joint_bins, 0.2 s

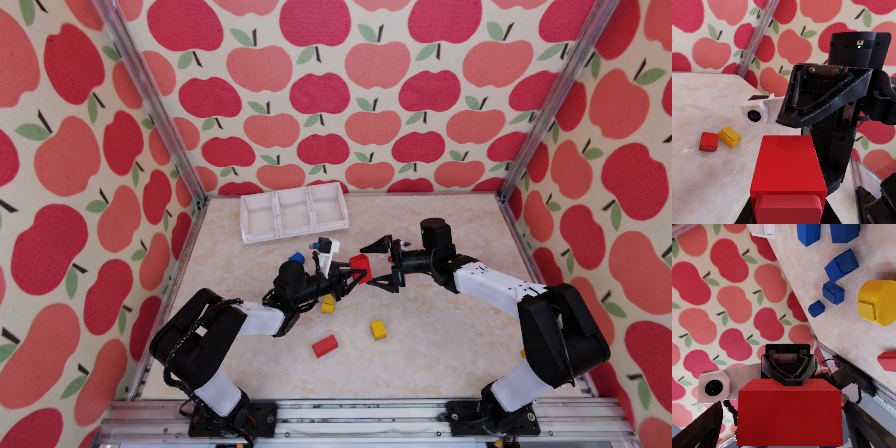R joints 21 92 52 9 -61 90, 308 -24 193, 7 96 -26, -49 -19 -85, 87. L joints -32 94 31 60 34 -30, 301 -2 186, 39 -92 -3, -78 -35 52, 31. Camera -126 43 883, 64 2 -77, 0 -100 -2

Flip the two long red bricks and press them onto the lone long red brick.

109 128 146 63 122 74 238 130 100 133 55 132 157 51
